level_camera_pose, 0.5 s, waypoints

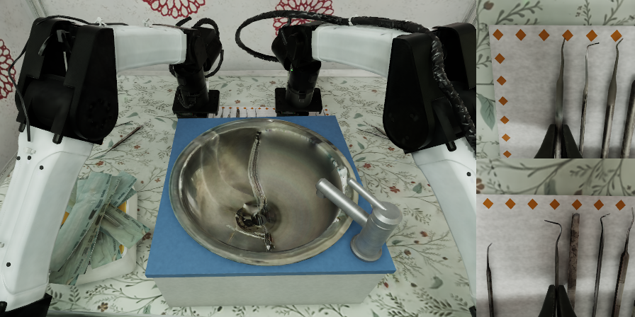R 129 461 570, 2 97 25, 100 -1 -5, 3. L -101 466 578, 1 97 25, 100 1 -6, 6. Camera 486, -1 72 70, 100 2 0
R532615393502597525600499495003 L475617394501597525600501494006

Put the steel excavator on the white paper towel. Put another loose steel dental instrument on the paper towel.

R531616394503596529600499493000 L475616395502596528600500494000
